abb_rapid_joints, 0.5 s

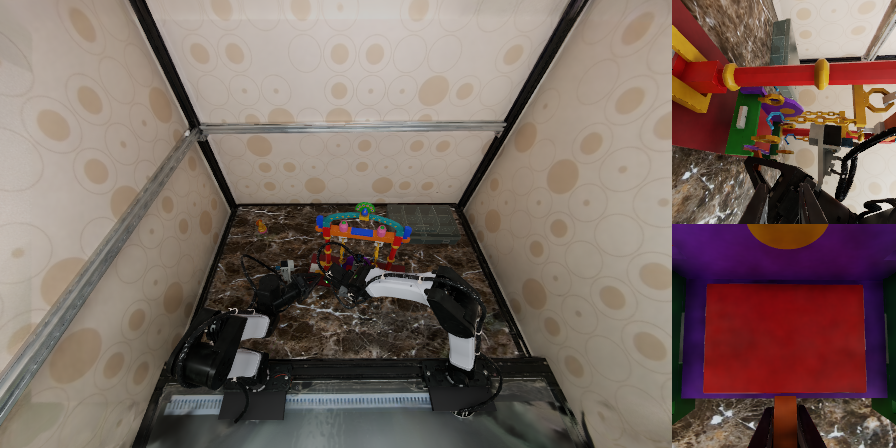R joints 59 112 75 -42 28 66, 276 -10 60, 48 -10 -87, -19 -98 0, 12. L joints -13 77 9 55 38 -76, 276 127 133, 59 -79 -19, 5 -20 98, 18. Camera -126 71 897, 65 -2 -76, -2 -100 0
T_ROB_R: MoveAbsJ [59.2,112.2,75.5,-42.0,27.7,65.7], vmax, fine, tool0;
T_ROB_R: g_MoveTo 11.9;
T_ROB_L: MoveAbsJ [-13.4,77.4,9.2,55.0,37.7,-76.3], vmax, fine, tool0;
T_ROB_L: g_MoveTo 17.7;

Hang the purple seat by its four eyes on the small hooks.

T_ROB_R: MoveAbsJ [58.6,113.1,76.6,-41.8,27.5,64.8], vmax, fine, tool0;
T_ROB_R: g_MoveTo 0.0;
T_ROB_L: g_MoveTo 18.7;
